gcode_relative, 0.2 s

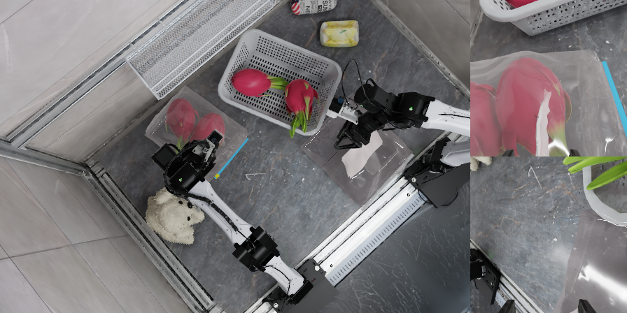R 262 -70 186, 11 67 -74, 28 -73 -62, 46. L 513 239 148, 25 -61 -76, -97 -17 -18, 39. Camera 305 304 1351, 11 -9 -99, -65 -76 0

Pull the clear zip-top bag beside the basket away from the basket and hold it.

T1 G91 G1 X0.0 Y0.0 Z0.0 A0.0 B0.0 C0.0 S46.5
T2 G91 G1 X0.0 Y-0.8 Z-0.9 A0.0 B0.0 C0.0 S39.7
